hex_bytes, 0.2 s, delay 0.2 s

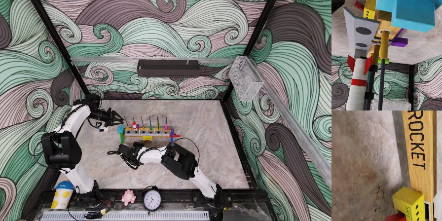R -159 850 433, 0 63 78, 17 -76 62, 0. L -256 686 505, 75 65 16, -26 6 96, 24. Camera 896, 1 76 65, 100 -1 0

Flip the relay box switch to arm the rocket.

7F9809845800800800FFF800800800800800800BD5
